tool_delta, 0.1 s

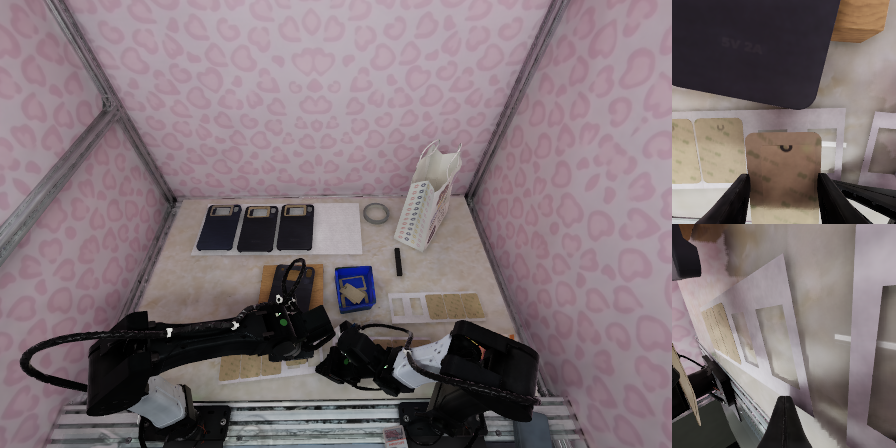R -46 872 233, -75 65 11, 64 76 -12, 0. L -108 819 272, -1 97 25, 99 -2 10, 51. Camera 890, 0 77 64, 100 0 0

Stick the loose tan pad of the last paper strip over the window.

R502491499504501499500 L500500501500500501495
